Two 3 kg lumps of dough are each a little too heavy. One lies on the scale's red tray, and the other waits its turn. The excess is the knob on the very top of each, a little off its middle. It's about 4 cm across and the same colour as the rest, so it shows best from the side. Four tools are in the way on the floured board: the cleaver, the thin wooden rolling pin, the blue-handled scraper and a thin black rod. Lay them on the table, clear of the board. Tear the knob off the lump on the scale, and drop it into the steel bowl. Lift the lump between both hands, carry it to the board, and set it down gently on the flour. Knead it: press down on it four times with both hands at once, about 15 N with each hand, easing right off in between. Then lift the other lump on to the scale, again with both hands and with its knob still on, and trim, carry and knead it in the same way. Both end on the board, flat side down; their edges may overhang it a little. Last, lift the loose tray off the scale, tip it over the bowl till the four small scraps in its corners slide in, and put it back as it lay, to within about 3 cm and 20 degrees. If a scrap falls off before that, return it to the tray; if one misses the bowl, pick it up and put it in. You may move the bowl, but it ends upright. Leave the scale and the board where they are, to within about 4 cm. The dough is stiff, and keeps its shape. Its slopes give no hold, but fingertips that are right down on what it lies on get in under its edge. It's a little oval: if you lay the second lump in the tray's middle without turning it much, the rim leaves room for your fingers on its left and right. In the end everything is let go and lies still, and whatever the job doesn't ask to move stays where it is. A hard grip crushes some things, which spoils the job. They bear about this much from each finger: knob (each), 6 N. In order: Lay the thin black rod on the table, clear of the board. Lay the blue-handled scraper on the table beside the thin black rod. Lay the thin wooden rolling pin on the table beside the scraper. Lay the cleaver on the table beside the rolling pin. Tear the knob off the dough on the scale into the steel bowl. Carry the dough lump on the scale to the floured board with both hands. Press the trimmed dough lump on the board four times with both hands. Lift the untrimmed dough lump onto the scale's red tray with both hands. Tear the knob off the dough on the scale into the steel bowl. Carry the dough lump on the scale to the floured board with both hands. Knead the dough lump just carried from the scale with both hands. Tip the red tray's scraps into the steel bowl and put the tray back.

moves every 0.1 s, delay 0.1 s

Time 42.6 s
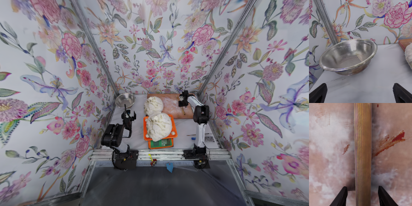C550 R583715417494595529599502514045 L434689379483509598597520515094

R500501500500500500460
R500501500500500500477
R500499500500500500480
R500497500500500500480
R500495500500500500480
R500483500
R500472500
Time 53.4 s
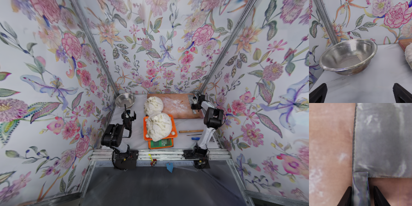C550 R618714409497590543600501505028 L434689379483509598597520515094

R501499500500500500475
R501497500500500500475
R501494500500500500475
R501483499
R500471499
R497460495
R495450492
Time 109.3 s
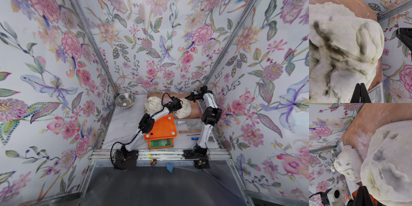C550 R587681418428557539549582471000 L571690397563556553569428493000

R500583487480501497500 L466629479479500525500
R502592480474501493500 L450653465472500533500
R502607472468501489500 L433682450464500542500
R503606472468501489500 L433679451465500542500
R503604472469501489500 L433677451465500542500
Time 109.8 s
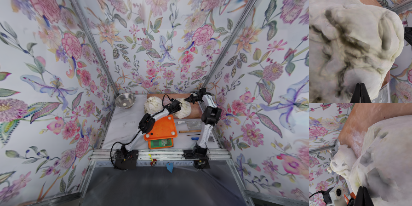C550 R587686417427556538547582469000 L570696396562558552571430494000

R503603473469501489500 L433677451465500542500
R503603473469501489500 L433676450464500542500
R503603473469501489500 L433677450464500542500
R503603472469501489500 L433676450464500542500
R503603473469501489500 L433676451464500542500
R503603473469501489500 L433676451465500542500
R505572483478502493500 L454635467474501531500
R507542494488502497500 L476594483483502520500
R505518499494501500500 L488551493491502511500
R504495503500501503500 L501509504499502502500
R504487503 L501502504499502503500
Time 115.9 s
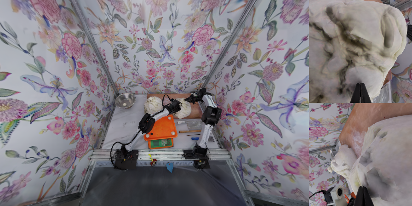C550 R588686417427556538547583469000 L570697396562560551572431494000

R503480502 L497497506499500503500
R502484499497500502500 L496499505498500504500
R501491496494500503500 L493506503496500506500
R493500495493499503514 L483511499495499507514
R485506495494498502512 L475515496495499506512
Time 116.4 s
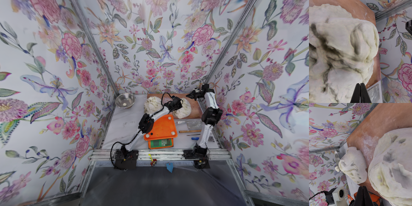C550 R588672420428554543549584476001 L571685397564556553569428492001

R473513497494497501525 L455516493494498506525
R462511499496496500515 L441505493496497502515
R456510501499496499524 L428492498500496498524
R457505503502497498516 L423485502502496495516
R460503505504499497522 L420489505503498495522
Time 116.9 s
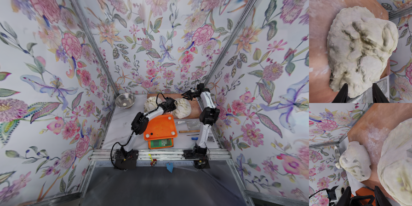C550 R575673419425555537550584477038 L551687392559562551573431500038

R462504508505500497514 L421498505502499496514
R463508509505500497520 L421507503501501497521
R463511511505500497513 L422513501500501497514
R464513511505501497520 L423515501500502498520
R464514511505501497514 L424514502500503497513
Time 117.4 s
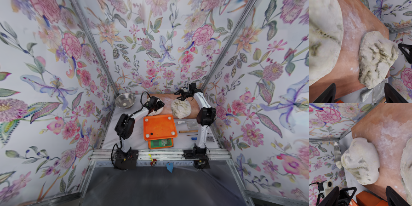C550 R557673420425555537554583486071 L516682394559557557568426505071

R465515511505501498519 L425515505500504497519
R465515511506501498512 L425517505499504497512
R465519512506501498506 L427522507498504497507
R464523512506501498500 L429525508498505497500
R463527513507501498500 L436528515497505497500
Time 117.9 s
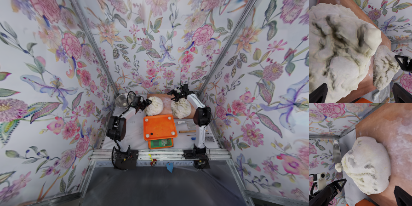C550 R540676421425554538556583494092 L482683400558553561563423507092

R464534513508501498500 L442534521496504496500
R472540513507502498500 L465539530495504496500
R480543513507502498500 L483538534495504496500
R490546514505503498500 L507530528496505497500
R495549513503504498500 L520522523497504498500
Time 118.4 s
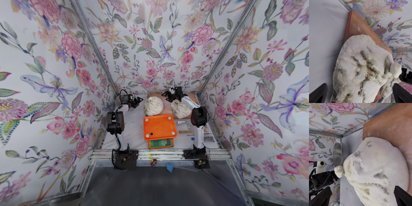C550 R527680422424549542556582505092 L461689413558551563560420509092

R498547512501504498500 L524517514498503498500
R498544509500504498500 L524515511498502499500
R498536507499503498500 L514519507497501499500
R499532506498502498500 L504523506495499500500
R500530505497502499500 L499525504495499500500
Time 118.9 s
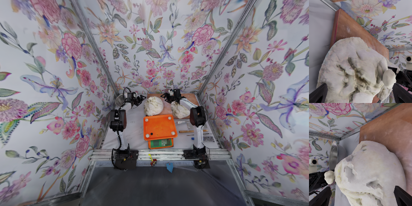C550 R525687424425548546557582508092 L469686418562548562558419504092

R501530504496502499500 L499526502494499500500
R501530503496502498500 L499526502494500500500
R501530503496502498500 L499526502495500500500
R502528502496502498500 L499523501495500500500
R501520500497501499500 L500514499497500500500
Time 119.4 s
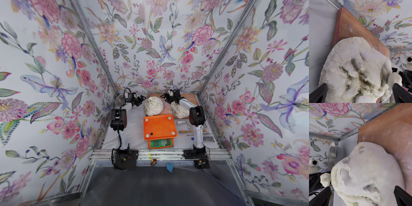C550 R525691425426548546558581507092 L469691419562549561558419506092

R501508500 L500505499
R500498501
R500495501
R500496500
R500497499
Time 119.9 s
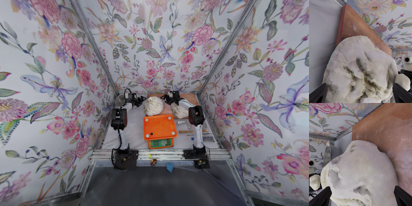C550 R526695425427550546558581505092 L469693419562550561558419508092

R500497499 L500501498
R500497499 L500501498
R500497499 L500501498
R500497499 L500501498
R500497499 L500501498
R500497499
R500498499
R500497499
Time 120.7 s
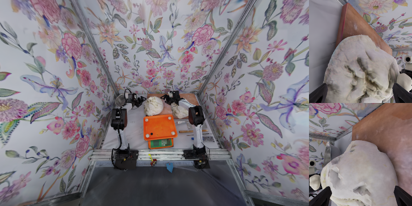C550 R526695425427550546558581505092 L469693418562551560558419508092

R500497500
R500496500
R500496500
R500496500
R499503500 L501506500
R497510500 L501513500
R495519499 L503522501
R493527499 L503529502
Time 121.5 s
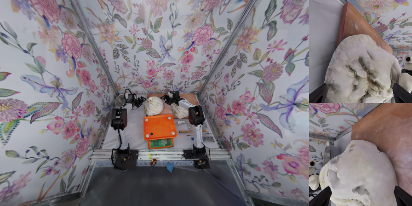C550 R526696425427550546558581505092 L469695418562550560558419508093

R492528500 L504530503
R493528502 L503530503
R495529503499501501500 L505523503499500498500
R496531503498501502500 L506517504
R494527501497501504500 L508512503500500495500
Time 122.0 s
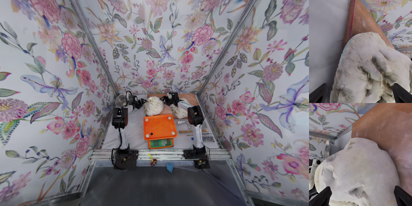C550 R523699424425548546557582507092 L470702418562550561558419508093

R492522500497500505500 L510508501500501493500
R487515497497499508500 L514504499500502490500
R483511495497497510500 L518500498500503488500
R478511491496495510500 L523499497499505487500
R472509488496492511500 L526499495499506488500
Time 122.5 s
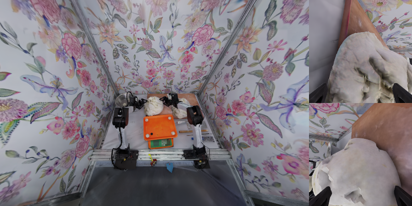C550 R522701425424544548552585504092 L473702418566543562551414506093

R464508481496489512500 L529501492498508488500
R456506475496486513500 L533501489498510488500
R455503474497485512500 L536499488499512489500
R456500474498485511500 L539497487500513490500
R459499476500485509500 L537497487500513492500
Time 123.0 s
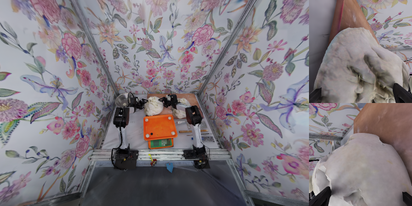C550 R518703423420540545545589500093 L476702418570537561542409507093

R460499476501485508500 L536497487501513494500
R461499476501485507500 L535497487501513495500
R461499476501485507500 L535497487501513495500
R462499476501485507500 L535497487501513495500
R462499476501485506500 L535497487501513495500
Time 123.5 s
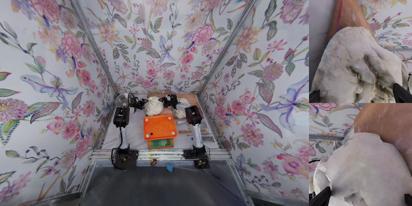C550 R518703423419539545543590499093 L476702418571536561540409508093

R462499476502485506500 L534497488502513495500
R462499476502485506500 L534497487502513495500
R477474493509491506500 L520476498509508497500
R493448509517497506500 L505455509517503498500
R492449508516497506500 L506456509517504498500
R491450507516497506500 L507456509516504498500
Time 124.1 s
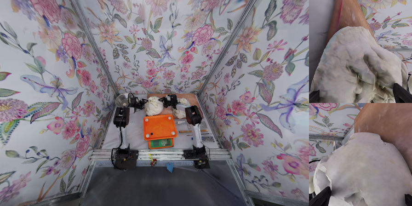C550 R518703423419539545543590499093 L476702418571536561539408508093

R491450507516497506500 L507457508516504498500
R491450507516497506500 L507457508516504498500
R491450507516497506500 L507457508516504498500
R490450507516497506500 L507457508516504498500
R491451507516497506500 L507458508516504498500
R491452507516497506500 L507458508516503499500
R467460485511487508500 L529465494512512496500
R443468462507477510500 L552471480508521493500
R444468463506478510500 L551472481508520494500
R446468464506478510500 L549472481508519494500
R447469464506479510500 L549472482508519493500
R447469465506479510500 L548472482508519493500
R447469465506479510500 L548472482508519493500
R447469464506479510500 L548472482508519493500
R447469465506479510500 L548472482508519493500
R447469465506479510500 L548472482508519493500
R448452469512479511500 L549450485517521494500
R450436473519479511500 L550427487526522494500
R451419476524480512500 L549413489530522494500
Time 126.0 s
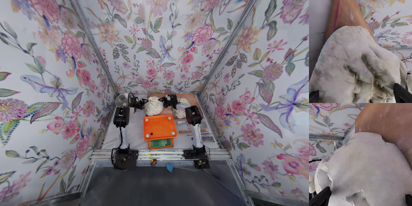C550 R518702423419539545543590499094 L477701418572535560539408506094

R452403479528480513500 L547399491535521494500
R453396477527480513500 L547393489534522494500
R453389475526480513500 L547385488533522494500
R454376475528480514500 L546372487534522494500
R454363476531479515500 L546359487537522494500
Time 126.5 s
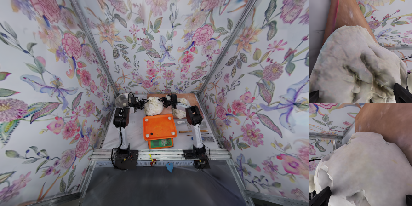C550 R518701422420541543544590498094 L477700417572537559540409508094

R454353477533479515500 L545350488539523494500
R455348476534479516500 L545345486541523494500
R456351474534479516500 L544348484540524494500
R457358470532478515500 L544356480538525494500
R459368464529478514500 L545365473534526494500
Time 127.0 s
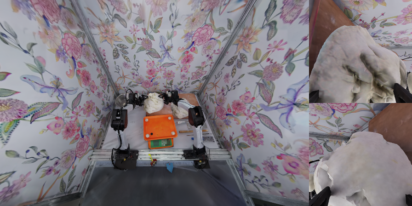C550 R517684422419539545544590502094 L477683418572535560541409505094

R461375458527477514500 L546373467532526494500
R464389450523477513500 L547380458530527493500
R466400445521477512500 L548384452529527493500
R469404442522477513500 L548393447528527493500
R471407440523477513500 L548402444527527493500
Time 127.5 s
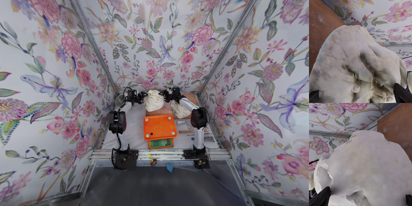C550 R518672418419540543545589501094 L478671414573536558541409505094

R472414436524476514500 L548411438527528493500
R472421433524476514500 L546420433526527492500
R474429425523476514500 L545429424524527492500
R477433422523477515500 L544433419523526491500
R479435419524477515500 L544434415523525491500
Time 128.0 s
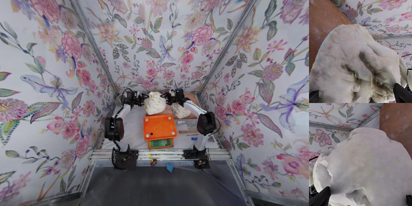C550 R522666401418542540545589500094 L482665398576537554542409504094

R482434420525478516500 L542432415524524490500
R483434424525480516500 L540431419525522490500
R483437428524481516500 L538432424525521489500
R482442436523482516500 L535437433524519489500
R482449443520483515500 L533442441523518489500
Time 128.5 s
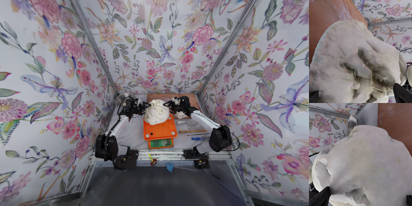C550 R527665373417542537545589501094 L487662370579538548542409502094

R482457448519484514500 L531450446521517489500
R483462451517484514500 L531454448520516489500
R483466453517485513500 L530457451520515488500
R483466457517485513500 L529457455520515488500
R481464467517486514500 L527454466521514487500
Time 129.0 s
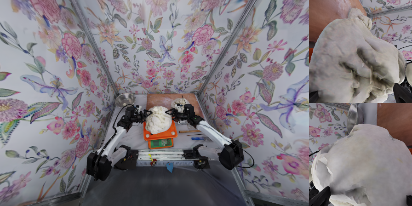C550 R530667354416541535544590502094 L491664351581538546542409501094

R480461476518486514500 L525450475522513487500
R478457487519487514500 L523445487523513486500
R477453494519487514500 L522442494524512486500
R477451498520487515500 L521440498524512486500
R477451499520487515500 L521439499525512486500
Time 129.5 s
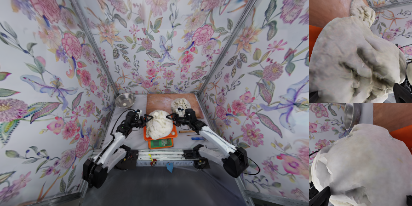C550 R532670347416542534545589501094 L492667343581539544542409503094

R477451499520487515500 L521439499525512486500
R477451499520487515500 L521439499525512486500
R477451499520487515500 L521439499525512486500
R477451499520487515500 L521439499525512486500
R476448503524488516500 L520439502527509486500
R476444506528489517500 L518439506529507485500
R476447505532488518500 L517440505533506485500
R476447504535487518500 L517440503536506485500
R476447503536487518500 L517439502537506485500
R476446503536487518500 L517437502538506485500
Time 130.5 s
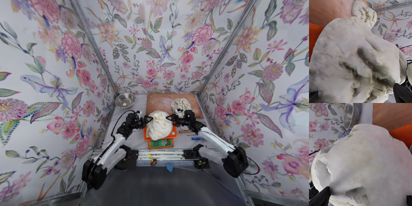C550 R531673346415541534545589504094 L492671342580538546543410501094

R477446504534488518500 L518436504536507485500
R478446505533488517500 L519435506535508485500
R478446506531488517500 L519435507534508485500
R477448506531488517500 L519435508533508485500
R477451506529488516500 L519437508532508485500
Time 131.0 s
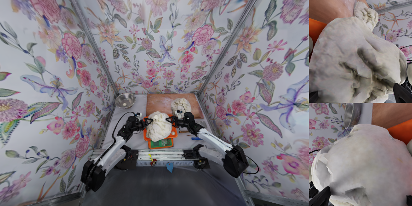C550 R531678346415539535544589508094 L492675341579537549543410498094

R476454507528488516500 L519439508532508485500
R477460507525488515500 L518446508529508486500
R477466506523489514500 L518453508527508487500
R479474504519489512500 L518461507522508488500
R480482503514490510500 L518469507518508490500
